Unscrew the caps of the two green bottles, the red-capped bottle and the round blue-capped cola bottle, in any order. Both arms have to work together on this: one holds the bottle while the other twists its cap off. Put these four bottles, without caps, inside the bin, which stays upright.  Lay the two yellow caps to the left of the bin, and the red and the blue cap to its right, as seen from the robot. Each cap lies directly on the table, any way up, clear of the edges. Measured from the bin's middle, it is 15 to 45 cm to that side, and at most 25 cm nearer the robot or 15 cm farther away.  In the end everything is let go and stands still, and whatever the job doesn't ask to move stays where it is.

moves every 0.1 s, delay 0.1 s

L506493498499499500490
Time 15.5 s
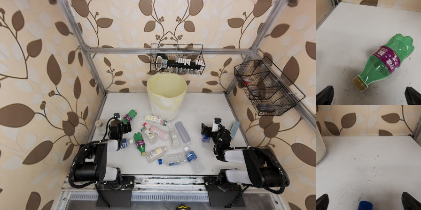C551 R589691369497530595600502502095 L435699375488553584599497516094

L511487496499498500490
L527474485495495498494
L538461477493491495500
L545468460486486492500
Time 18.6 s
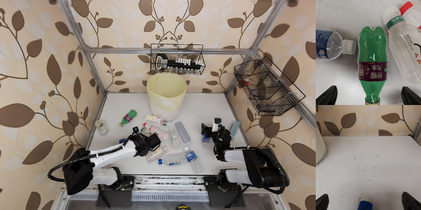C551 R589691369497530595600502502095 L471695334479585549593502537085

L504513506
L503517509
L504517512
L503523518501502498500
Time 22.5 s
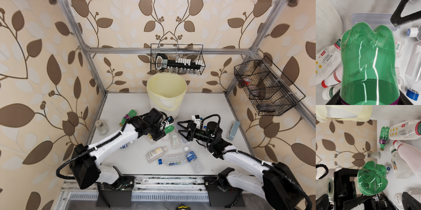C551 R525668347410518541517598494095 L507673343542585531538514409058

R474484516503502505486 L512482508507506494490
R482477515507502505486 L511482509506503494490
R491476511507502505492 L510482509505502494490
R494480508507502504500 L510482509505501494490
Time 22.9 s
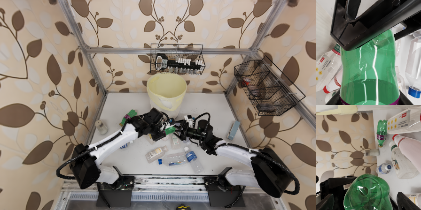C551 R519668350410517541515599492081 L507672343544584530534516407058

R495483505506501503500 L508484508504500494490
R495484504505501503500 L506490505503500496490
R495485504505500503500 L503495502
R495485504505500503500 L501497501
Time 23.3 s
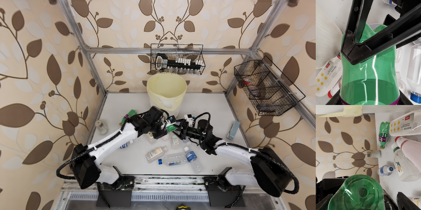C551 R519667350411516542515599493081 L510669345548581533534518408058

R496487503504500503500
R498491502503500502500
R499495501
hold
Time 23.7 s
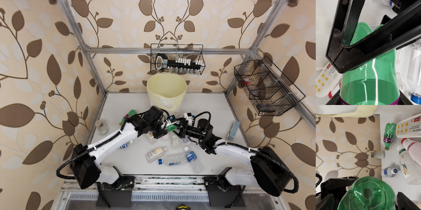C551 R518664351410512543512599497081 L510669345548581533534518408058

hold
hold
hold
hold
R500501500500500500460
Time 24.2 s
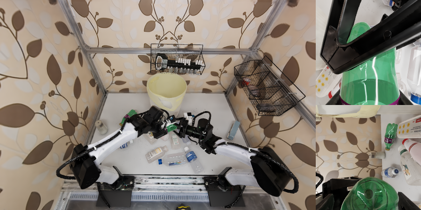C551 R518664351410512543512599497081 L510669345548581533534518408058

R500501500500500500460
R499499500500500500467
R499497499501499501475 L500503498
R499497499501499501476 L500503498
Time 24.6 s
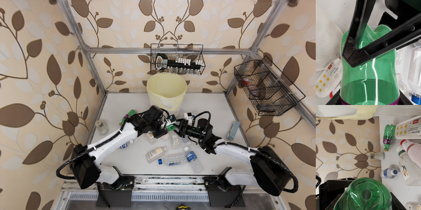C551 R518664352411513544513599496056 L510668346549580534534518408058

R499497499501499501476 L500503498
R499497499 L499503498499500501537
R499497500 L499503499499500501537
R499496499 L491499495500502499529
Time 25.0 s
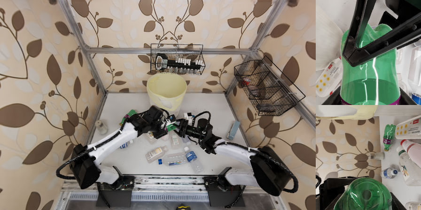C551 R518664352411512544512599497056 L510668346549581534534518408092

R500498499500499502490 L482497491502503497500
R501495499497499506490 L472489485512512489500
R502491499495498510490 L466480482523521481500
R504490499492498513490 L470468482537530475500
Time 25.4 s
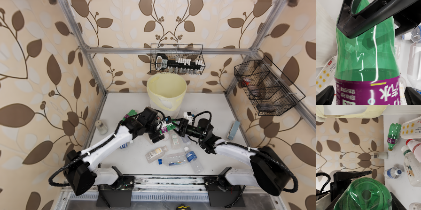C551 R517661351409507542506600498056 L500668342556575536532520407093

R506491499491498515490 L479457483548536473500
R507495498491499513490 L494459487559539477500
R507500498492499510490 L503462488566539481500
R506505498493499506490 L510471490558532487463
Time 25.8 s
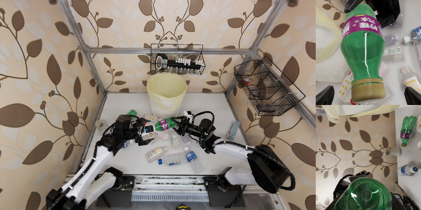C551 R517655351408495539492599493056 L492660339581539543517555418093

R505508499495500503490 L511475492548524491463
R505512500495501500490 L509475494534515494480
R505514500495501499490 L506481495523509496500
R505516500495502498490 L503488496514505498500
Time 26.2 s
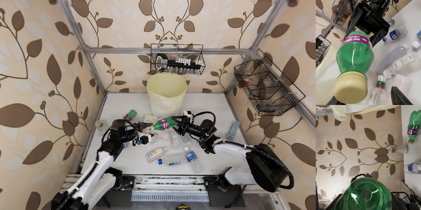C551 R517653351408491538488599492056 L494655338591518537509579440057

R505516501495502498490 L502495497508503499500
R505514501496502498490 L501500498504502500500
R503509502497501498490 L500502498
R502505501 L500503498
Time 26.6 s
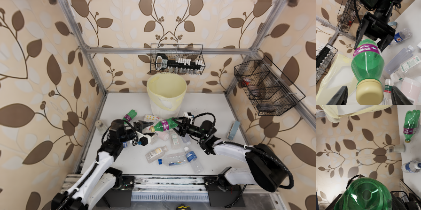C551 R518656351408494539489599489056 L495653338592515536508583444057

R500503500 L500502499
R500503500
R500503500
hold
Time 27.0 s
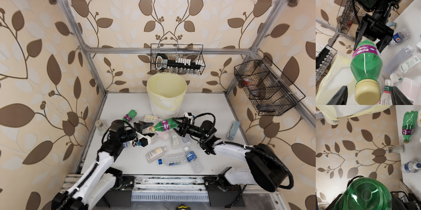C551 R519657351408495539489599488056 L495654337592515536508583445057

hold
hold
hold
hold
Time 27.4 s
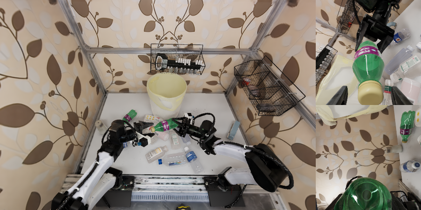C551 R519658351408496539490599487056 L495654337592515536508583445057

R500498500
R500498500
R500498500 L500500499
R500498500 L499500498
R500498500 L499499496
R500498500 L499500494
R500498500 L500502495
